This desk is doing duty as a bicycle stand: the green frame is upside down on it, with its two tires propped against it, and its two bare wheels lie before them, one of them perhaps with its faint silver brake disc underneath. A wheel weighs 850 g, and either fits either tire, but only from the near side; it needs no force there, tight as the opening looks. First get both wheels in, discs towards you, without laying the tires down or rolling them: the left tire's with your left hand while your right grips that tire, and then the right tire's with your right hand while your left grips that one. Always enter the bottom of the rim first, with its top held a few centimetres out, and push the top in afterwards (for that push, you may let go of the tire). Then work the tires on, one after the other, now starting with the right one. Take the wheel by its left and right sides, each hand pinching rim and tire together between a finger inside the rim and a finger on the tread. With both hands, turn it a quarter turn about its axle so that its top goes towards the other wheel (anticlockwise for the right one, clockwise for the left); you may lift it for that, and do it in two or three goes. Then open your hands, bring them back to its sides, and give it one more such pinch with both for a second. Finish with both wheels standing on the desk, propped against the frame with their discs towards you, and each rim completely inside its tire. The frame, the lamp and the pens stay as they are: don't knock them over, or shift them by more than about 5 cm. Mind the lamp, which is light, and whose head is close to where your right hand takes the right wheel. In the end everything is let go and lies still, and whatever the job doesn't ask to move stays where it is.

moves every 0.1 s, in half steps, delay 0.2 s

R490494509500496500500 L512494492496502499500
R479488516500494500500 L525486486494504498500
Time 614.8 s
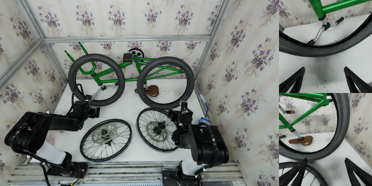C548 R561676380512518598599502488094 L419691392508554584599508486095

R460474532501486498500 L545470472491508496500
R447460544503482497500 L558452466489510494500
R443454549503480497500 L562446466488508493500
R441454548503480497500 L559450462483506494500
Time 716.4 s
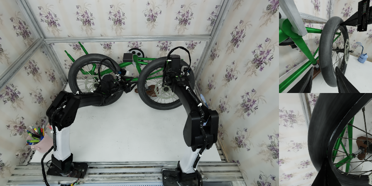C548 R543626424507532594494595468000 L494650415585504553553492416054

R508512495
R507510486
R506506472
R506504462
R506500455
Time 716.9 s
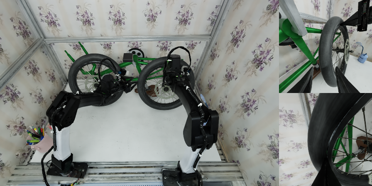C548 R543626423506533594494594468000 L494650415585504553553492416054

R504494455
R503486458
R501488462
R501494462
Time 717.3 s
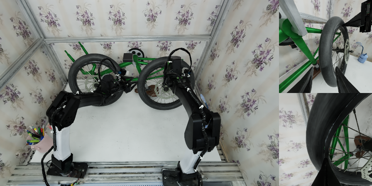C548 R544626420506533594493594467000 L494650415585504553553492416054

R501498462
R502498460
R501494464
R503496469
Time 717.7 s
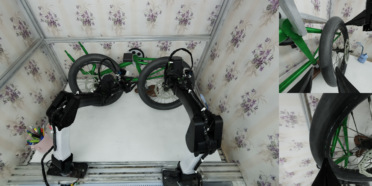C548 R544625418506533594493594467000 L494650415585504553553492416054

R502498473
R501502475
R500502477
R502502477
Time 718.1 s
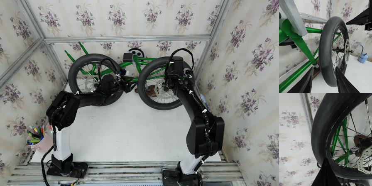C548 R544624417506533594493594468000 L494650415585504553553492416054

R501498481
R500498487
R500502496
R500506500
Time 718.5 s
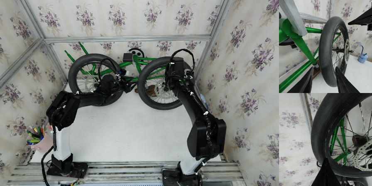C548 R544624414506534594493594467000 L494650415585504553553492416054

R500506500
hold
hold
hold
